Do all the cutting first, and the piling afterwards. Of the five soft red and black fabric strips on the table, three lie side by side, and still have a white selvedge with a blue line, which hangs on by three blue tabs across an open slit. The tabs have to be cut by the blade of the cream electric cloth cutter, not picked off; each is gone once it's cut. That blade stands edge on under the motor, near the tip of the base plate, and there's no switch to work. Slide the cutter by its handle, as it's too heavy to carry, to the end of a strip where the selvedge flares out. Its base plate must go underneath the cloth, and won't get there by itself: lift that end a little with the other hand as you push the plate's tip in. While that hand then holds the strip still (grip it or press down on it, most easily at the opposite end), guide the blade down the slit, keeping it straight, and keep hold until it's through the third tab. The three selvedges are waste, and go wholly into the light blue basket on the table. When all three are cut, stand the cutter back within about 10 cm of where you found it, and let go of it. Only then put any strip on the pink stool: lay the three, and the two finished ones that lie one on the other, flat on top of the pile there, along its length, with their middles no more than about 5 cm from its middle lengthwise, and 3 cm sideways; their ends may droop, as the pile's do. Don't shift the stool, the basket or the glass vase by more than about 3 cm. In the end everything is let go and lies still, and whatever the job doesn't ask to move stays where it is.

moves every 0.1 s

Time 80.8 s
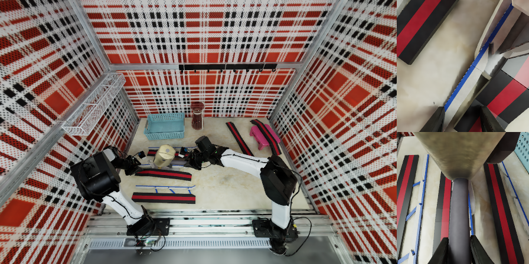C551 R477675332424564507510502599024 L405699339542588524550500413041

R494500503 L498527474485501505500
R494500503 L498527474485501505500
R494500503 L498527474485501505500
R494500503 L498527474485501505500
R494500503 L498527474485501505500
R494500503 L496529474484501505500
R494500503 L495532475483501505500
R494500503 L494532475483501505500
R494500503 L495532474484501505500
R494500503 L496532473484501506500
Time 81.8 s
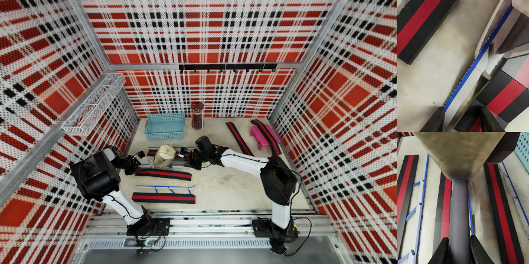C551 R477675332424564507510502599024 L405699339542588523550499413041

R494500503 L496532474484502506500
R494500503 L496532474484502506500
R494500503 L496532473484501506500
R494500503 L495532473484501506500
R494500503 L495532473484501506500
R494500503 L496532473484501506500
R494500503 L496533474484501506500
R494500503 L495533474484501506500
R494500503 L495533474484501506500
R494500503 L495533474484501506500
R494500503 L495533474484501506500
R494500503 L495533474484501506500
R494500503 L495533474484501506500
R494500503 L495533474484501506500
R494500503 L495533474484501506500
R494500503 L495533474484501506500
R494500503 L495533474485501506500
R494500503 L495533474485501506500
R494500503 L495533474485501506500
R494500503 L496533474485501506500
R494500503 L496533474485501506500
R494500503 L496533474485501506500
R494500503 L496533474485501506500
R494500503 L496533474485501506500
R494500503 L496533474485501506500
R494500503 L496533474485501506500
R505494512505500502490 L496533474485501506500
R515487521508502502490 L496533474485502506500
R524482528511504503490 L496533474485502506500
R535478532514505502490 L496533474485501506500
R545473538516507501490 L496533474485501506500
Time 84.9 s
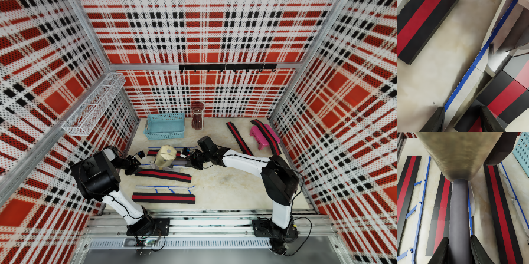C551 R480675333421561505507501600024 L405699339542588523550499413041

R544472539516509500490 L496533474485501506500
R547473533514508499490 L496533474485501506500
R550474528514507499490 L496533474485502506500
R556475523513505499490 L497533474485502506500
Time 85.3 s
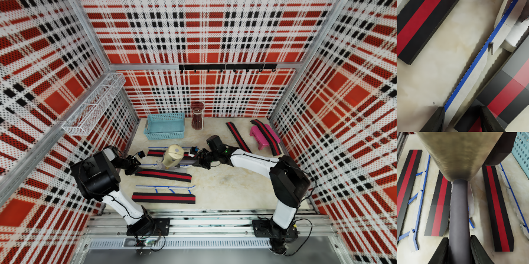C551 R491675333421561505507501600024 L405699339542588523550499413041

R560477520513504499490 L497533474485502506500
R551477519513503499490 L496533474485501506500
R548479516512503499490 L496533474485501506500
R548481513512502499490 L496533474485501506500
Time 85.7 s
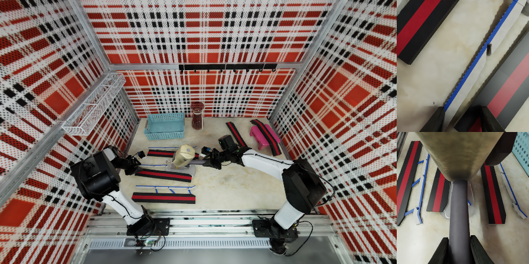C551 R505675333422562506508501600024 L405699339542588523550499413041

R545482511511501499490 L496533474485501506500
R548484509510501498490 L496533474485501506500
R550485507509500498490 L496533474485501506500
R546487506509500498490 L496533474485501506500
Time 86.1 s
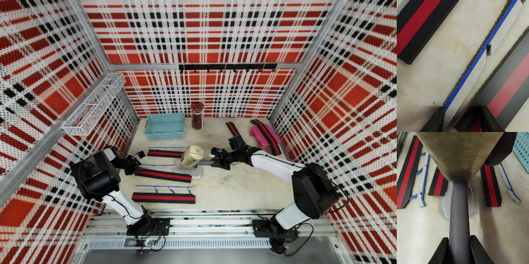C551 R517675332422562506509501600024 L405699339542588523550499413041

R549489503508499497490 L496533474485501506500
R550490500507499497490 L496533474485501506500
R547491499507498497490 L496533474485501506500
R546491496506498497490 L498520483490501504500
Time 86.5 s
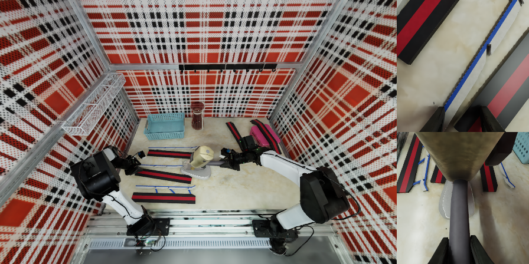C551 R529674331422562507509500600024 L405699339542588523550499413041

R545492495505498497490 L500507491495501502500
R545492493504497498490 L501495499500500500500
R546493495503497498490 L504481497500501499500
R546493498502498498490 L507468495
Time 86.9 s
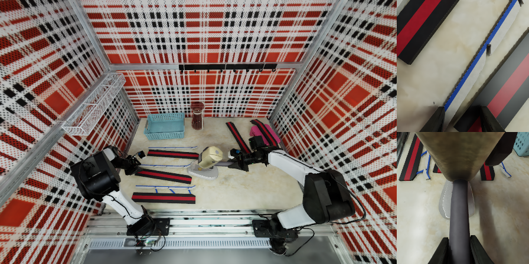C551 R541675330421561507508500600024 L405699338542588522550498413041

R541493499501498497490 L509459494500502500500
R539493499501498497490 L521462487501505498500
R537493498500497497490 L532472480501507496500
R536493497500497497490 L542485473500509494500
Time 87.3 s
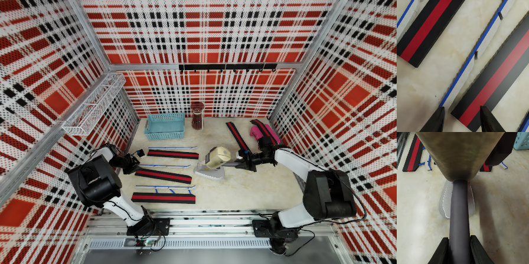C551 R550674330422562507508500600024 L409691335541588522547500412041

R537493494499497497490 L549492469499511492500
R538494490497497498490 L549491472501511491500
R537494489497497498490 L547489475503510492500
R530494474495496498490 L545489476504510492500
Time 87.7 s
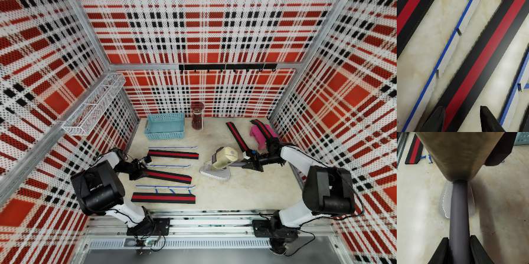C551 R559674329421561507509500600024 L421691326547587516538496407041

R522494459493495498490 L545489477504509492500
R516494446490494499490 L544490478503509491500
R511494446490493499490 L534491484503507492500
R506495437487492499490 L534491484503507492500
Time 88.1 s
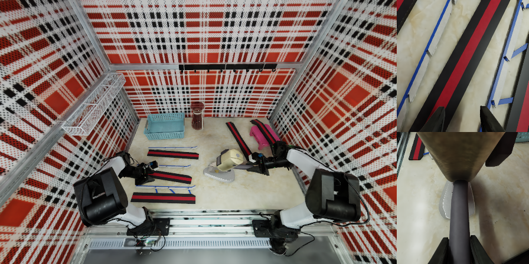C551 R565674324422561510511498599024 L432691320552584513530496405041

R501495430485492500490 L536491481503507492500
R499494421483492501490 L543491477503509492500
R497495428483490501490 L532491485504506493500
R495495439482489501490 L521491492503503494500
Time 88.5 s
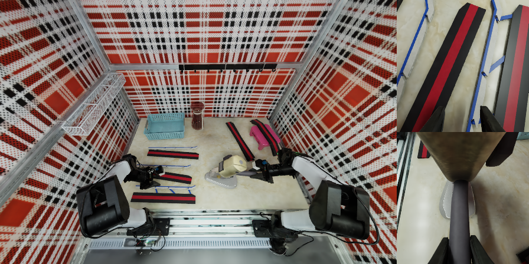C551 R566674315422562510512499599024 L441691314556582509521496402041

R493494436480490502490 L523492490503503493500
R493494426476492502490 L533493483502505492500
R493494428476492502490 L530493484502505493500
R492494420473491503490 L532492484502505493500
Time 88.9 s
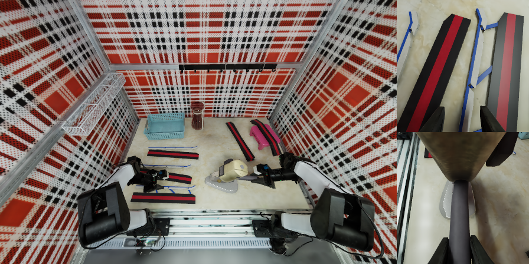C551 R566674309422562510512499599024 L447691309559581507515497401041

R492494429473491503490 L523492491502502493500
R484496439476492502490 L530493484501504492500
R476499449480492501490 L536493481501505491500
R471502455482493501490 L542493477501506491500
